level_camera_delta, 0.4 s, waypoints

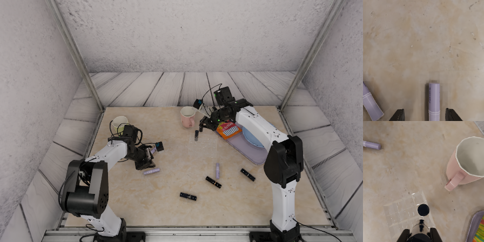R 98 699 594, -55 78 31, 46 -3 89, 19. L -141 808 451, 48 86 18, 29 4 -96, 38. Camera 887, 0 75 66, 100 0 0

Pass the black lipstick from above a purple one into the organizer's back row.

R503513499496500501481 L502528492497504500501
